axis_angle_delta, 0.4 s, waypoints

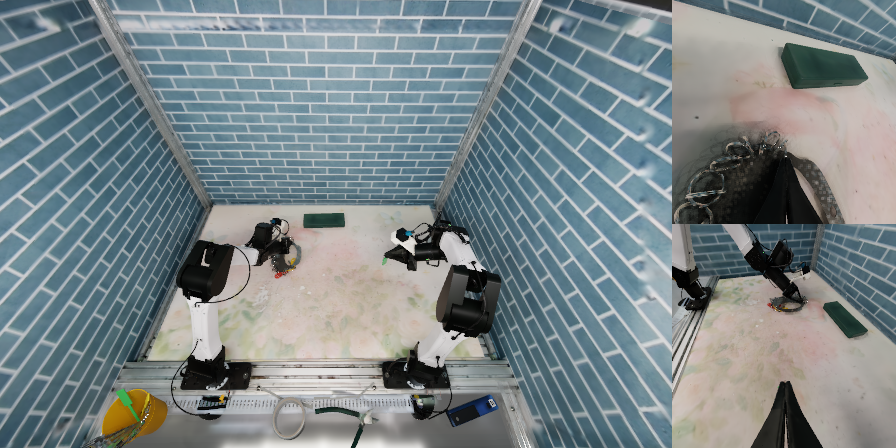R 327 -238 188, 20 87 -45, 98 -22 0, 2. L 498 139 23, 65 -44 -62, -25 -90 37, 1. Camera -131 -50 894, 65 -1 -76, -1 -100 1

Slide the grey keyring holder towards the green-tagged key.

right position: -0.5 -0.1 -1.0; rotation: -0.68 0.67 0.30 1.5; gripper: 0.0
left position: -1.8 -6.0 0.6; rotation: 0.00 -0.01 -1.00 21.3; gripper: 0.0
